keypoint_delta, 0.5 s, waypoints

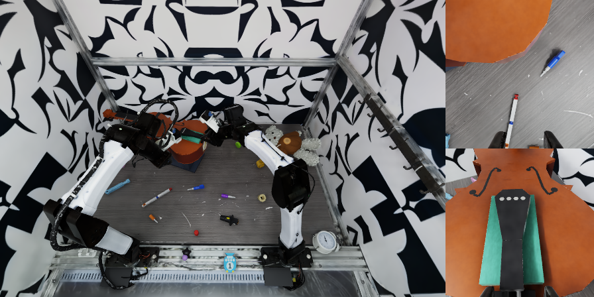R -69 654 580, -80 52 31, 37 1 93, 34. L -213 644 440, 22 93 30, 74 4 -67, 27. Camera 897, 1 79 61, 100 -1 0

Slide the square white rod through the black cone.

R562464498503500522513499517 L464568478458515460472514461
